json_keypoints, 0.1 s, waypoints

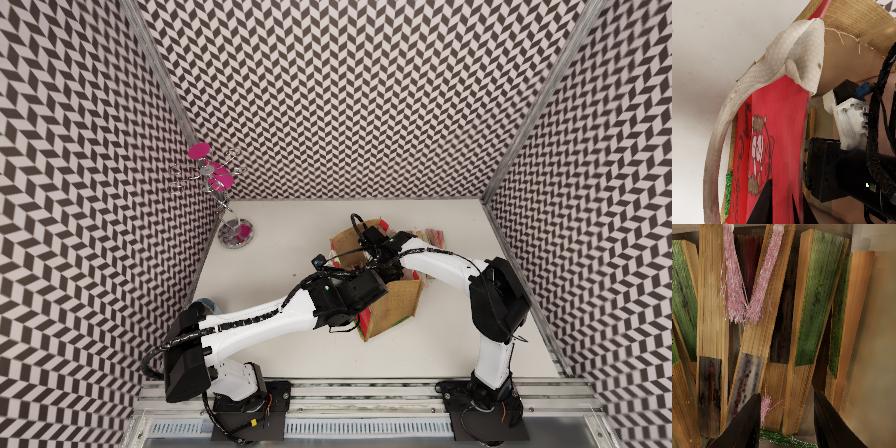R 301 -58 72, 13 6 -99, 41 -91 0, 37. L 236 45 193, 69 -10 -71, 42 -75 52, 12. Camera -114 70 872, 64 1 -77, 0 -100 -1
{"right": {"points": [285.7, -64.2, 190.6, 289.3, -31.4, 71.7, 312.7, -83.8, 71.8]}, "left": {"points": [152.7, 56.9, 278.5, 242.9, 32.6, 201.4, 229.3, 56.7, 184.8]}}

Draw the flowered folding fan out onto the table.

{"right": {"points": [286.6, -45.9, 177.5, 295.9, -9.8, 60.4, 307.1, -61.9, 57.4]}, "left": {"points": [152.4, 55.5, 278.5, 239.6, 36.5, 197.7, 231.0, 51.3, 187.4]}}
